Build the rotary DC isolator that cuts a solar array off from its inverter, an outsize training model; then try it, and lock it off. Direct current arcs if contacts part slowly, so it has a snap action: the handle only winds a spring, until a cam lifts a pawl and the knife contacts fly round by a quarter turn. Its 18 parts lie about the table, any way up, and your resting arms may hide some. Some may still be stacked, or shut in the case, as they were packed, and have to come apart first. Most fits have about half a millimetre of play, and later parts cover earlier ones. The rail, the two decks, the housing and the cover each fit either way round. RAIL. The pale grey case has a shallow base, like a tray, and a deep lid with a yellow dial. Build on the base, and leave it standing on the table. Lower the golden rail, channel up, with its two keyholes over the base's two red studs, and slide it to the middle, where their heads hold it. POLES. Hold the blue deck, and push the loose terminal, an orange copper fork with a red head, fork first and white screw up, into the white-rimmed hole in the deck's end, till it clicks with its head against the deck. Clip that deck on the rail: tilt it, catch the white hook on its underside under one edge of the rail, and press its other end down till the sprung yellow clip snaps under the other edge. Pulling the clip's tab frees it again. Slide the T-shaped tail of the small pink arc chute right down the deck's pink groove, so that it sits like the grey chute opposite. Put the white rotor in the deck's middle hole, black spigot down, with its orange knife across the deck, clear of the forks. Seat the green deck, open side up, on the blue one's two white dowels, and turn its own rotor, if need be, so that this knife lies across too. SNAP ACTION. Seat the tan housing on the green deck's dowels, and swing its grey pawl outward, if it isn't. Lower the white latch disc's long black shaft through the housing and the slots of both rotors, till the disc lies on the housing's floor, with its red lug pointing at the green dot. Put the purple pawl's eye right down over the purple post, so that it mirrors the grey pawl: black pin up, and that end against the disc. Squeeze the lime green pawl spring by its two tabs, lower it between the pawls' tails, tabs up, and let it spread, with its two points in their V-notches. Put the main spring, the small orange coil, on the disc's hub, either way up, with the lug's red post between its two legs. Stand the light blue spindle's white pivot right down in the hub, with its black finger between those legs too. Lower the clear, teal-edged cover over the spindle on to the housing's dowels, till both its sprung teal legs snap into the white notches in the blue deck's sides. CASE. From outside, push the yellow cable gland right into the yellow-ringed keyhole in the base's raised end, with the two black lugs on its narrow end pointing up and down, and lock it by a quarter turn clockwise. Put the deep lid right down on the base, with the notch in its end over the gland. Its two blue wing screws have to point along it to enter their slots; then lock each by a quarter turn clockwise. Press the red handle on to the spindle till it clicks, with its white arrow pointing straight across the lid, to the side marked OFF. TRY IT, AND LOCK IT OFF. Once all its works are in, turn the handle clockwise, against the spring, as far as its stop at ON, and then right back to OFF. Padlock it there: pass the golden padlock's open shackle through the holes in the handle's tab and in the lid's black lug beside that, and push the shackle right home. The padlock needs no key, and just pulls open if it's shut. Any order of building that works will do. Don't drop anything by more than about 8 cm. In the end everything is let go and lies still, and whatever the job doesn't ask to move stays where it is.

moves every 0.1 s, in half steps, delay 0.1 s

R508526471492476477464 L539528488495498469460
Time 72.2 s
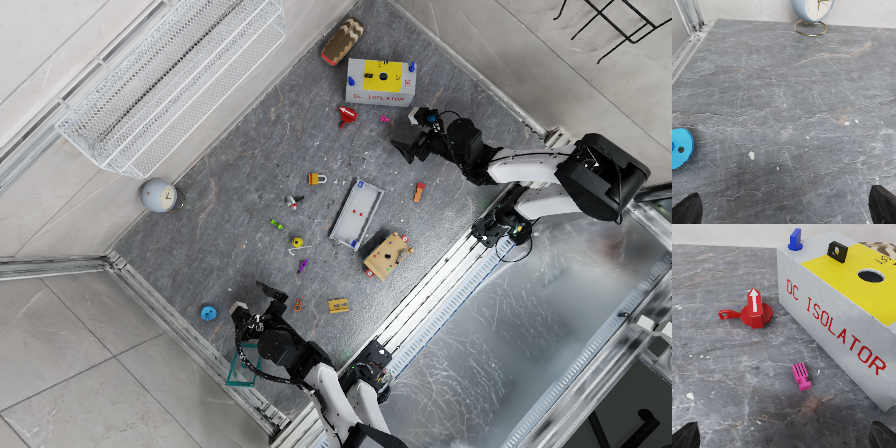C585 R547716335428545553559500581096 L442711220428544554559499581096

R516550441484452454464 L577556477490496440460
R513536427486428447481 L607540473494490421474
R508506429490414452500 L618516476498486414494
R505490429490404463500 L627500477498476411500
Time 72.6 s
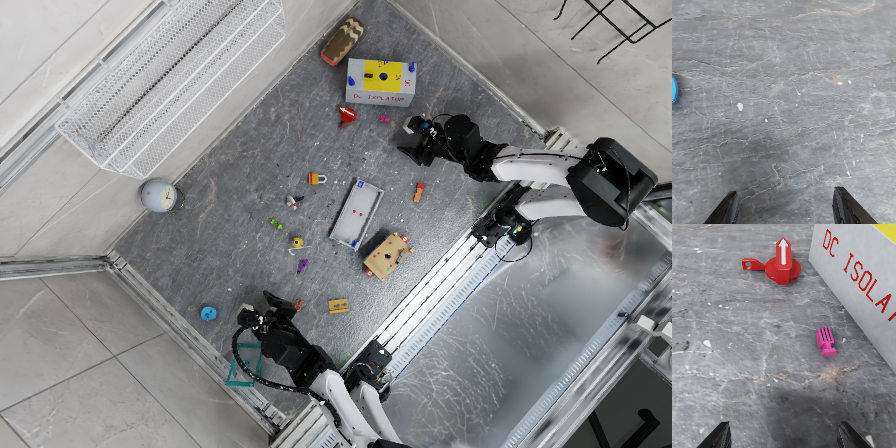C585 R549721329430562536542494591061 L452715217439561550555488582053

R506490420485396470500 L637500473493470405500
R511496410478394482500 L649512471484462402500
R511498404472394494500 L652514469477456403500
R513498403467398509500 L644520466470454413500
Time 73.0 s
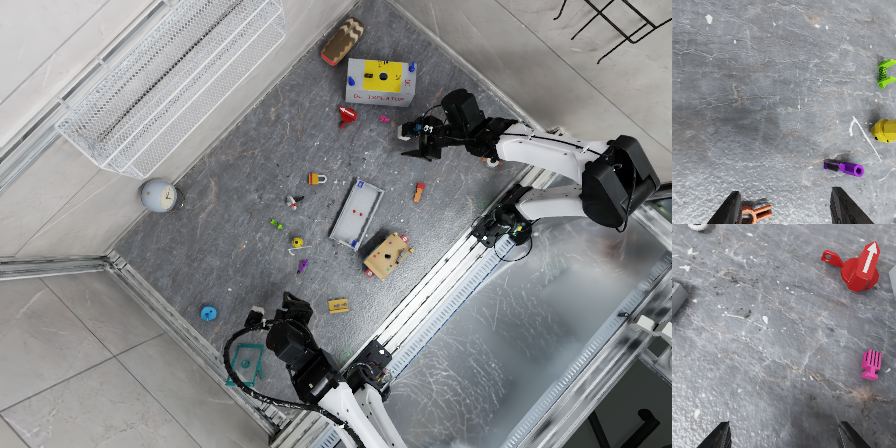C585 R548718324431572504498493600061 L469711217462581545537469588052

R510490403464402526500 L628522458465450423500
R508484410465414544500 L617530455458450435500
R506478417463426557500 L610528459455452446500
R506478422466446563500 L599520464456456462500
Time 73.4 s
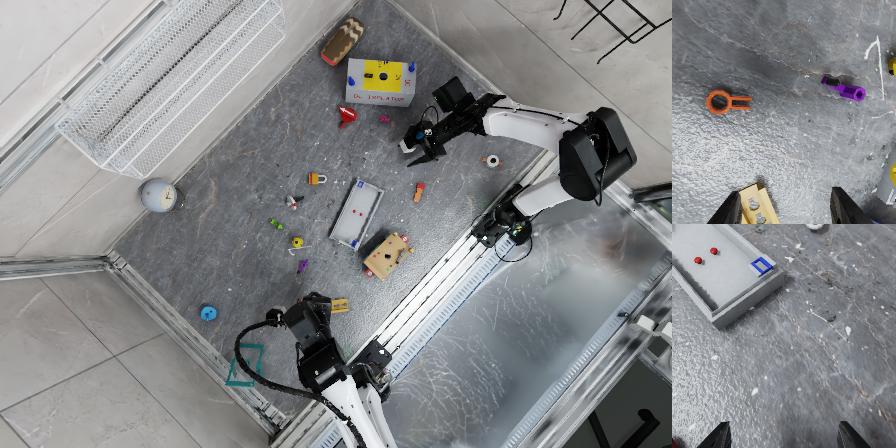C585 R549721315433566465456503590061 L488713216487595527510474596052

R505476432467462564500 L586516468457460472500
R504474444472478554500 L564510472464466482500
R507478452471488542500 L547506474468472489500
R508478462474494528500 L526502475478480494500
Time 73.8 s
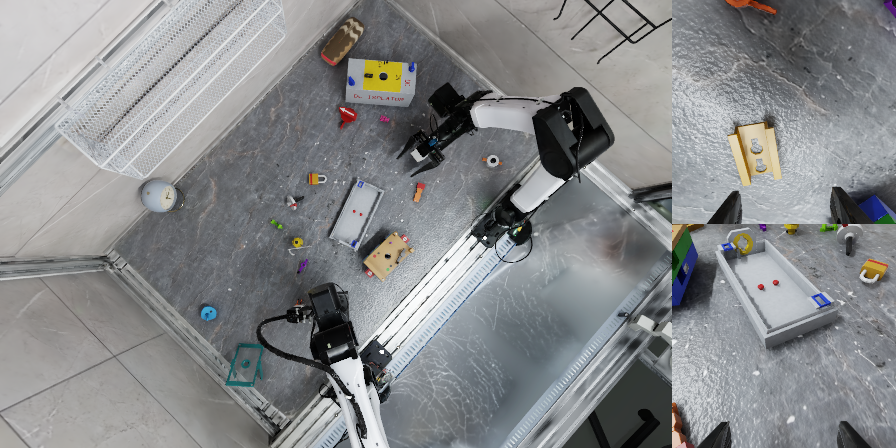C585 R550722308429545446438497578061 L501716215498599510495490599052

R506478472475498518500 L513498476483486497500
R505478479477500511500 L506496478487490498500
R506480480477502505500 L505496479487494498500
R506484483477504502500 L505496479487496498500
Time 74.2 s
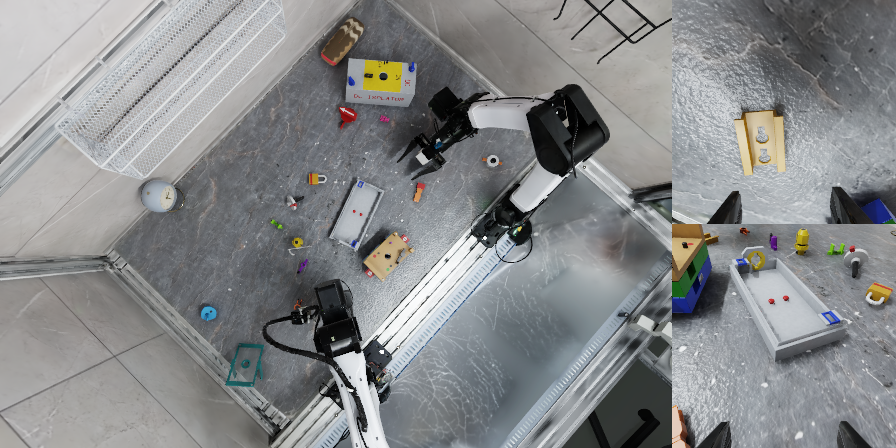C585 R550721306428539443436492576061 L503717215499600506489494599052

R506484483477504502500 L505496479489498500500
R507486485479504501500 L505496482490498498500
R505490487483502500500 L503498486493500498500
R503494492489502500500 L503498492
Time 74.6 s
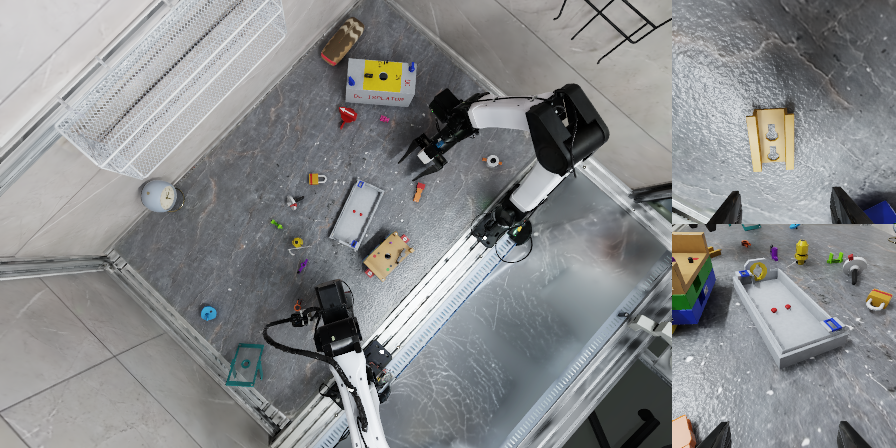C585 R550720305426534441437496577061 L503716213499600502487497599052

R502496496494500500500
hold
hold
hold
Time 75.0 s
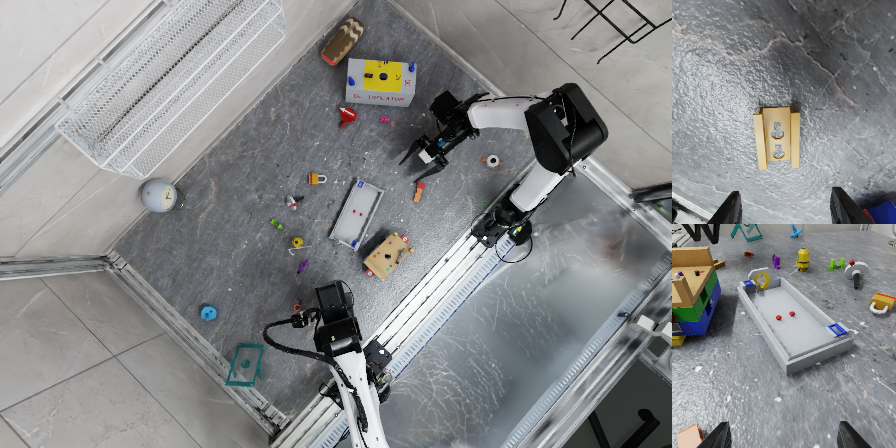C585 R551719304426531440437500578061 L503716212499600501487499599052

hold
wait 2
L497522503
L494538503501498501500
L493544501
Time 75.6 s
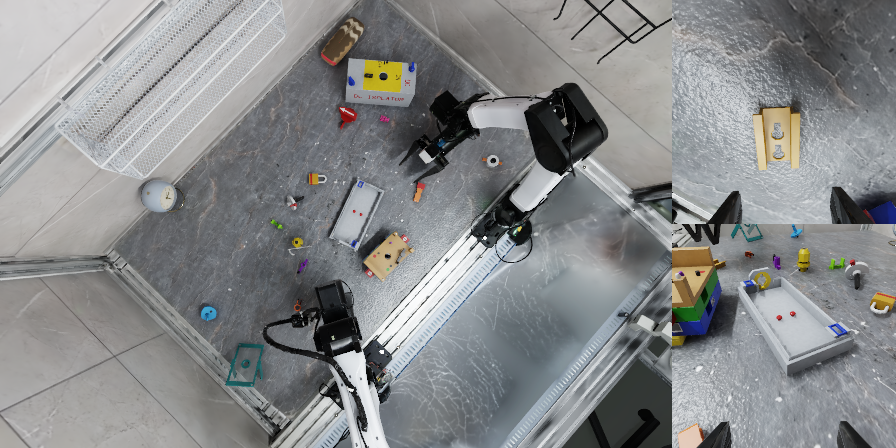C585 R551719304426531440437500577061 L503717213499600501487499599052

L494548497
L496542498
L496538498501500501500
L496532498
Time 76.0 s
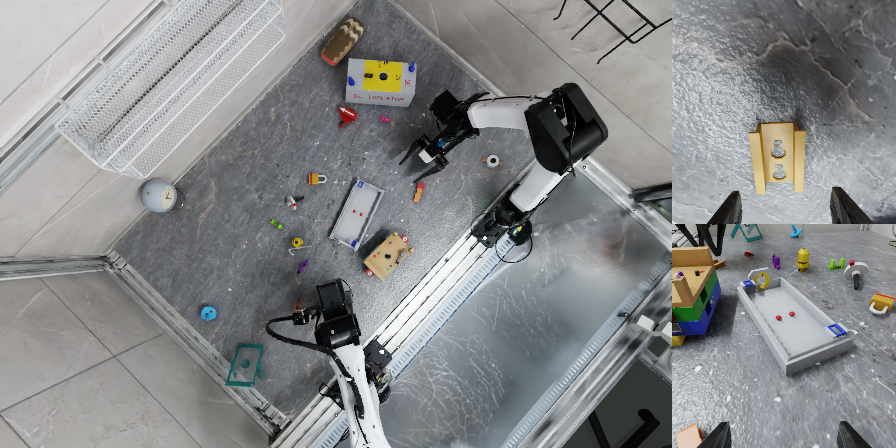C585 R551719304426531440437499577061 L503723212499600501487499599052

L496528496
L497526494499500501500
L499528490
L499528490
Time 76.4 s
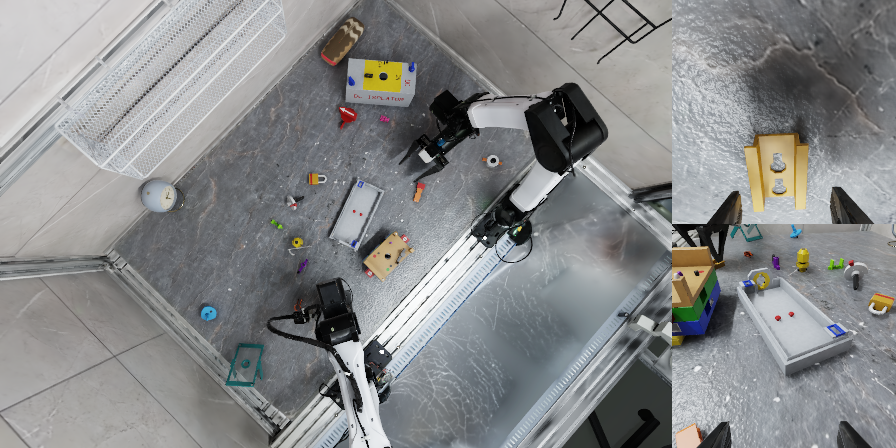C585 R551719304426531440437499577061 L503726212499600501487499599052

L500526489497500500500
L500520492
L499514493
L499512493
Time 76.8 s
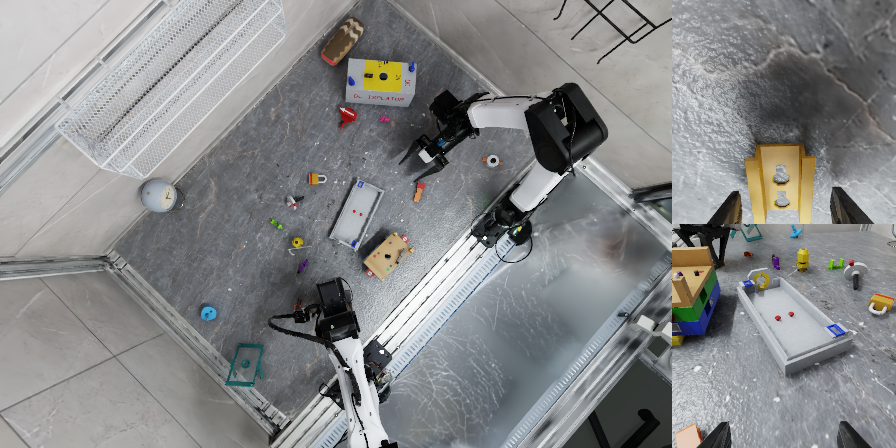C585 R551719304426531440437499577061 L503728212499600500487500599052

L500512492
L499512490
L500508492
L499504496
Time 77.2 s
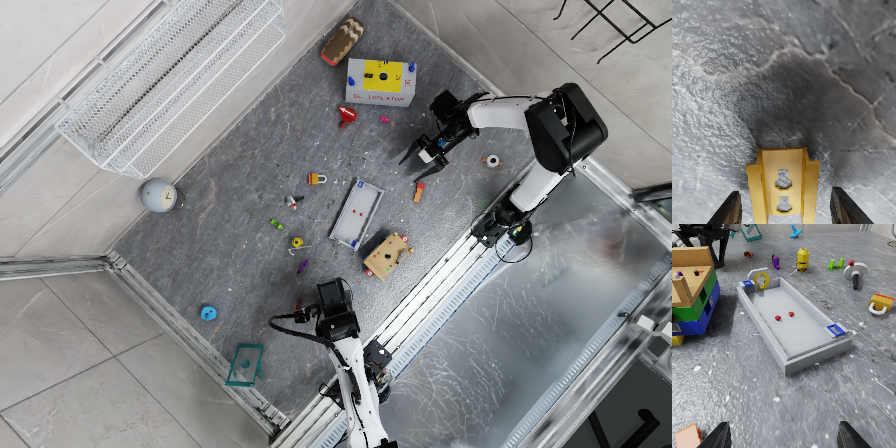C585 R551719304426531440437499577061 L503729211499600499487501599052

hold
hold
L500502497500500500460
L500502497499500499460
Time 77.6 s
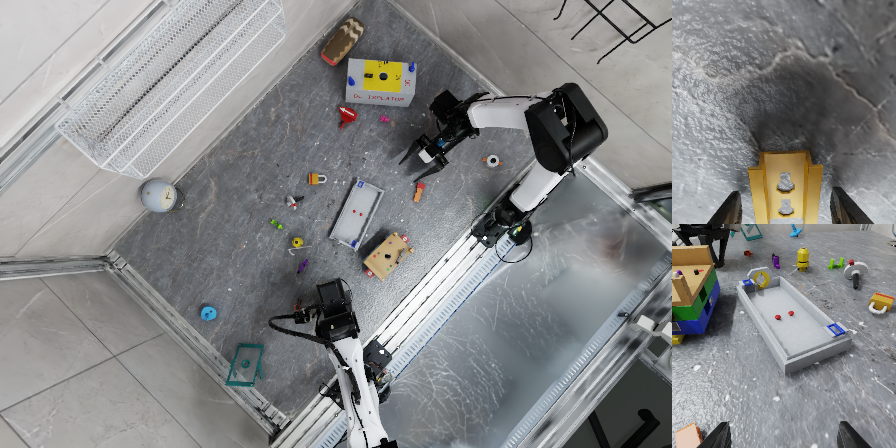C585 R551719304426532440437499577061 L503729211499600499487501599043

L501500499500500500467
L501500499500500500467
L501500499499500499467
hold
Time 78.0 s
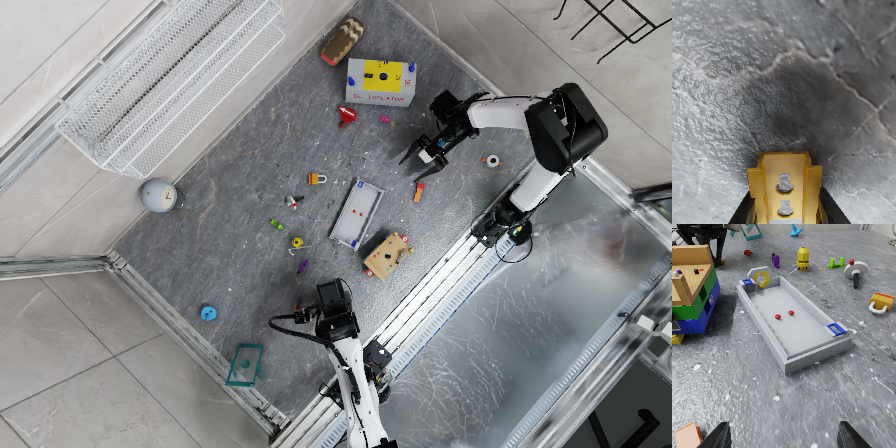C585 R551719304426532440437499577061 L503729211499600499487501599034

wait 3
L505476487494500497490
L509454475487500495490
L512420486489502497490
L513392505494504497490
L512366530500508500490
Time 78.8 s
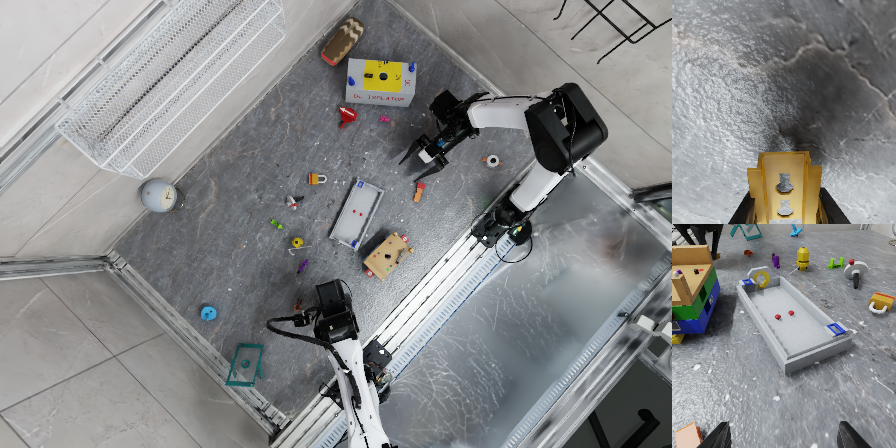C585 R551719304426532440437499577061 L503724210501600495487505599034

L515352539501510499490
L517356550501514499490
L518368554500514500490
L524398566499520499490
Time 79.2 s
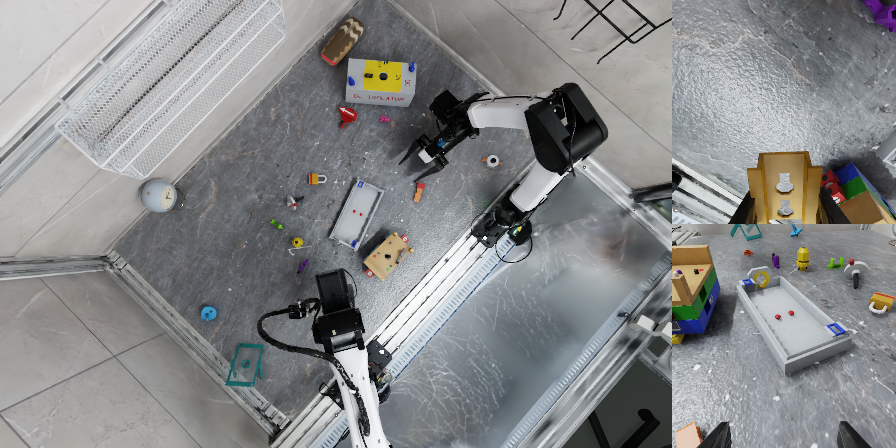C585 R551719304426532440437499577061 L503701221499600501493499600034

L526414577501524499490
L525438584503526500490
L526454588506528500490
L522470573506524500490
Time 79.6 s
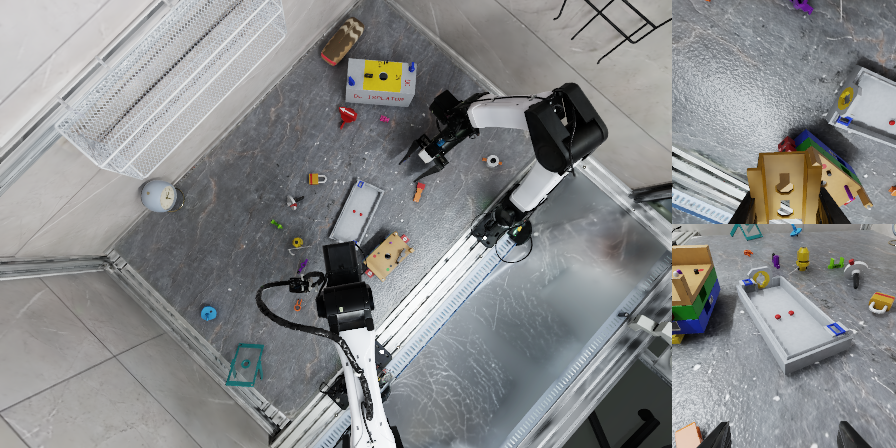C585 R551719304426532440437499577061 L506689235499600502504498600034

L518478557506520500490
L515482539506516500490
L515484530506514500490
L517486544508518500490
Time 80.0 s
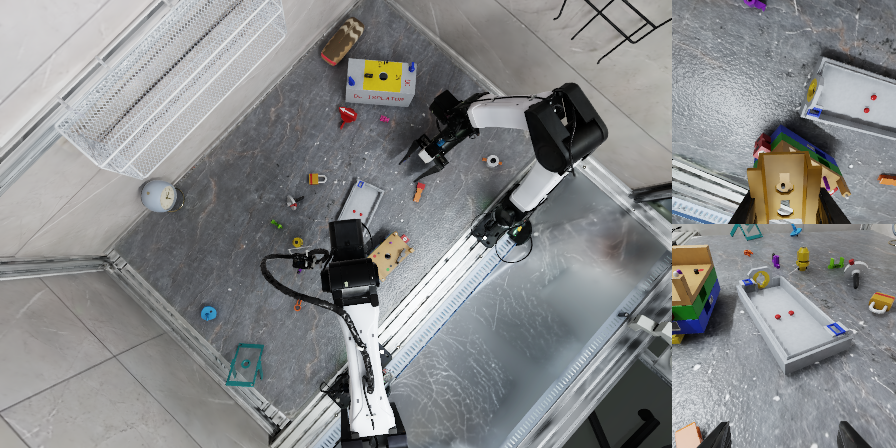C585 R551719304426532440437499577061 L508687244499600503513497599034

L520490561508522500490
L524502595511530500490
L528514617511534500490
L528534622511534500490
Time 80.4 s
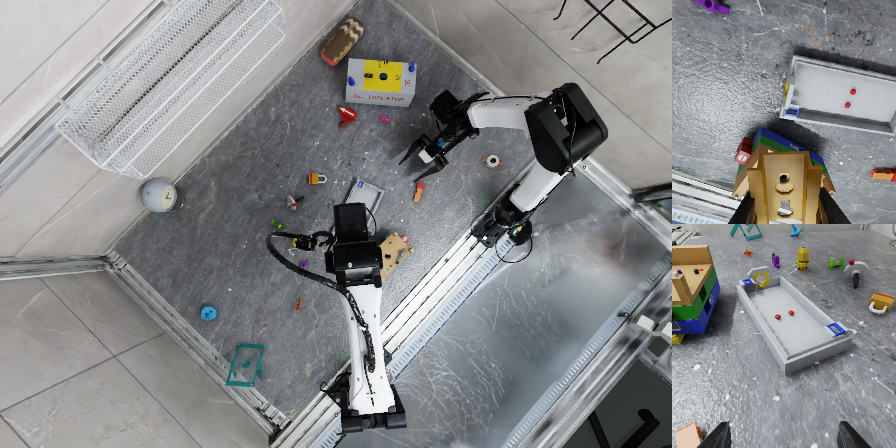C585 R551719304426532440437499577061 L509688253499600505523496597034

L528548620511530500490
L527568598507524499490
L525582587504520499490
L523584574501518499490
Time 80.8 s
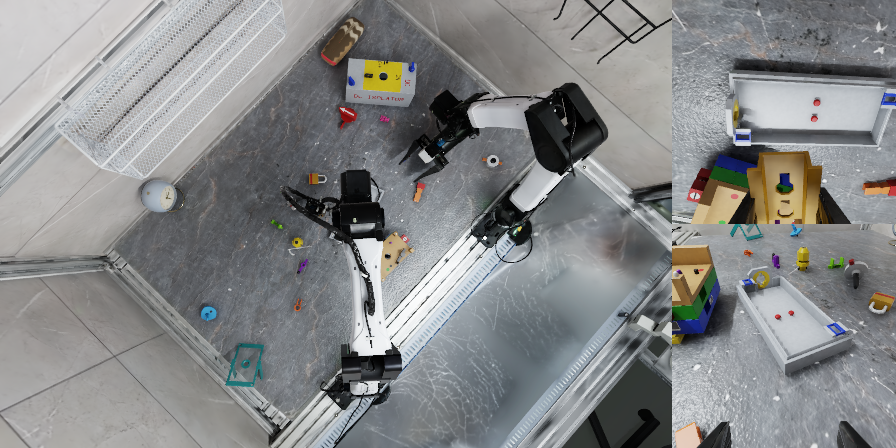C585 R551719304426532440437499577061 L512700269499600503535498593034

L522580570503514497490
L520560561507512499490
L517544553510508499490
L516528537510506499490
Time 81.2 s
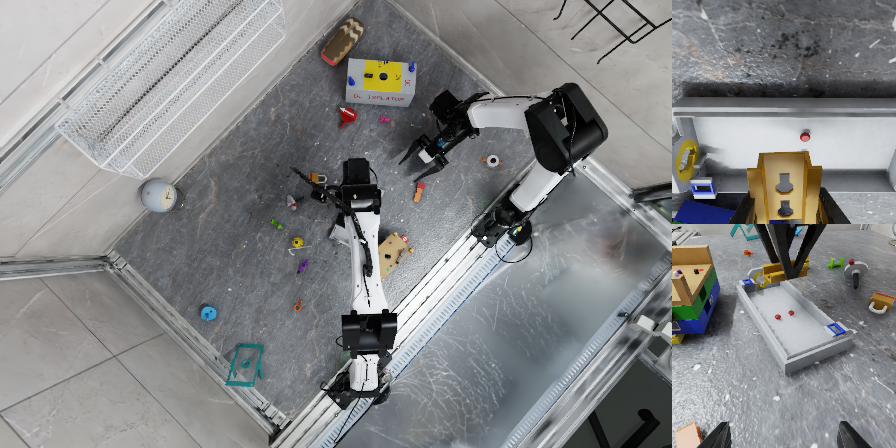C585 R551719304426532440437499577061 L513716275499600497541503591034

L515522527509506497490
L514510520509504497490
L515506513506504497490
L515504510
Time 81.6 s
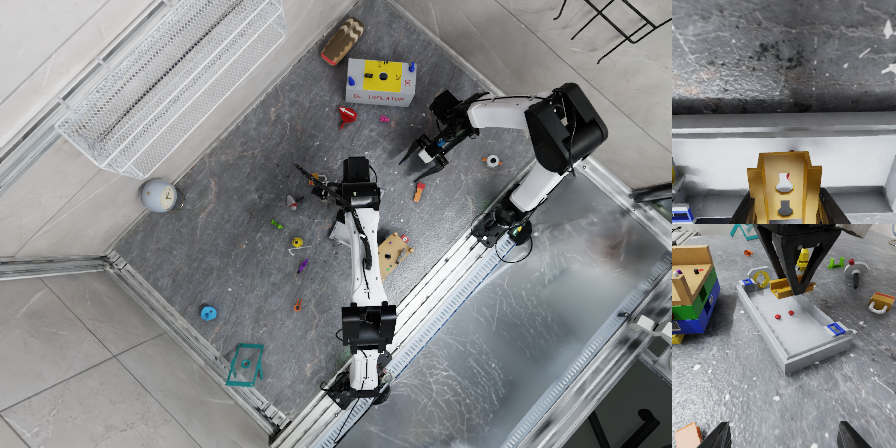C585 R551719304426532440437499577061 L513720278499600499542501591034

L515500510
L514500509
L514500509
L513500507
L510500505
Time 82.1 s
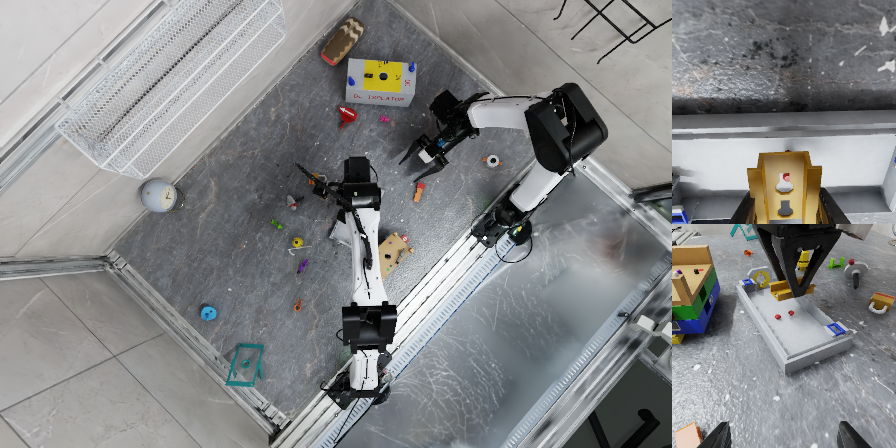C585 R551719304426532440437499577061 L514720278500600500542500591034

L506500503
hold
hold
hold
